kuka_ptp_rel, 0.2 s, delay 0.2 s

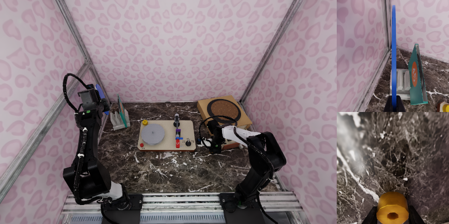R joints 16 101 58 -47 1 -58, 282 -222 25, 0 0 -100, 97 -26 0, 36. L joints 17 85 84 -30 -3 -2, 432 443 322, 80 29 -53, 34 -94 1, 4. Camera -115 61 888, 65 0 -76, -1 -100 -1

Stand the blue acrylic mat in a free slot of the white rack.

R: GRIP(30.2)
L: PTP_REL {A1 -0.12, A2 0.60, A3 -2.30, A4 2.05, A5 -0.12, A6 0.24}
L: GRIP(0.0)
